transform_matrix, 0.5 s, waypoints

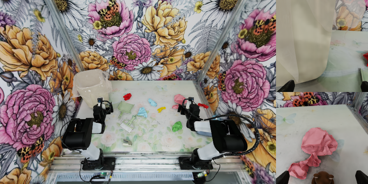R 386 -324 92, 89 -13 -43, -14 -99 2, 94. L 395 319 114, 96 6 -27, 6 -100 2, 94. Camera -128 56 880, 64 0 -77, 0 -100 -1
right matrix: 0.429 -0.142 0.892 0.386 -0.047 -0.990 -0.135 -0.324 0.902 0.016 -0.431 0.092; gripper: 0.094
left matrix: 0.267 0.064 0.961 0.395 0.039 -0.998 0.056 0.319 0.963 0.023 -0.269 0.114; gripper: 0.094

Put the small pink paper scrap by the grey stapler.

right matrix: 0.551 -0.407 0.728 0.397 -0.379 -0.900 -0.216 -0.307 0.743 -0.157 -0.651 0.112; gripper: 0.086
